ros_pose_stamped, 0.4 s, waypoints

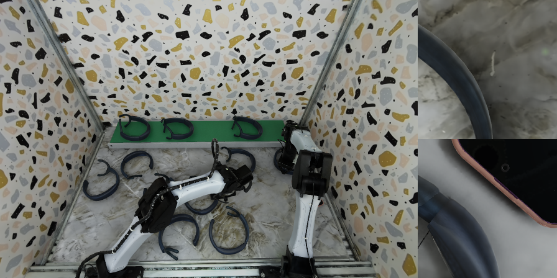R 438 -396 28, -6 -8 -99, -85 53 1, 40. L 310 -69 43, 39 13 -91, 21 -98 -5, 15. Camera -144 -25 876, 68 0 -74, -1 -100 0
right_pose: {position: {x: 0.4380, y: -0.3963, z: 0.0281}, orientation: {x: 0.485, y: -0.873, z: 0.022, w: 0.047}}
right_gripper: {position: 0.0398}
left_pose: {position: {x: 0.3102, y: -0.0694, z: 0.0428}, orientation: {x: -0.973, y: -0.099, z: -0.206, w: 0.046}}
left_gripper: {position: 0.0147}

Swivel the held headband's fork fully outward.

right_pose: {position: {x: 0.4360, y: -0.3962, z: 0.0395}, orientation: {x: 0.484, y: -0.873, z: 0.022, w: 0.047}}
right_gripper: {position: 0.0402}
left_pose: {position: {x: 0.3128, y: -0.0630, z: 0.0197}, orientation: {x: -0.974, y: -0.094, z: -0.196, w: 0.065}}
left_gripper: {position: 0.0000}
